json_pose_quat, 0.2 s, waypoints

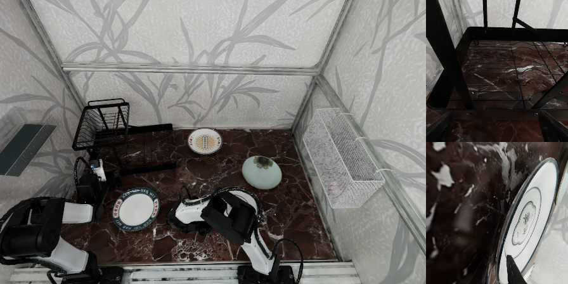R 211 -139 20, 38 -64 -66, 36 -56 75, 20. L 386 348 90, 92 15 -37, 18 -98 4, 95. Camera -136 -85 902, 66 -3 -75, -2 -100 3
{"right": {"position": [0.211, -0.139, 0.020], "rotation": [0.396, 0.877, 0.250, 0.105], "gripper": 0.020}, "left": {"position": [0.386, 0.348, 0.090], "rotation": [0.034, -0.824, -0.085, -0.560], "gripper": 0.095}}

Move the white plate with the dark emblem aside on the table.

{"right": {"position": [0.214, -0.141, 0.020], "rotation": [0.393, 0.878, 0.251, 0.111]}}
